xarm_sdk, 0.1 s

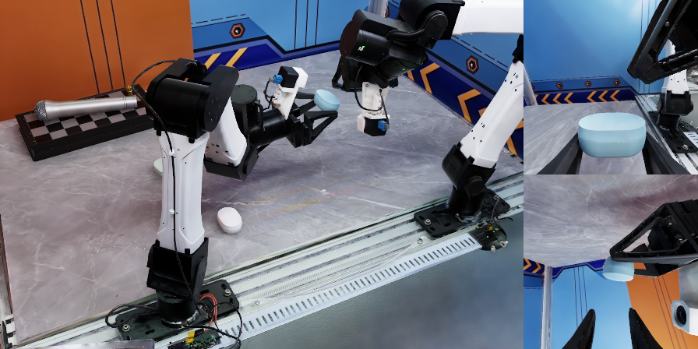R 173 -103 270, 76 7 -64, 5 98 17, 35. L 208 -79 200, -1 -99 11, -100 1 -5, 57. Camera -623 446 790, 71 -34 -61, -42 -91 0
right.set_servo_cartesian([172.8, -103.0, 269.7, 165.0, 48.1, 165.7])
right.set_gripper_position(318)
left.set_servo_cartesian([207.6, -79.3, 199.7, -23.9, -82.9, 113.4])
left.set_gripper_position(528)

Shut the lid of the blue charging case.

right.set_servo_cartesian([178.1, -102.8, 295.6, 157.5, 49.8, 158.0])
right.set_gripper_position(363)
left.set_servo_cartesian([201.4, -72.6, 124.8, -189.2, -83.5, -79.0])
left.set_gripper_position(430)
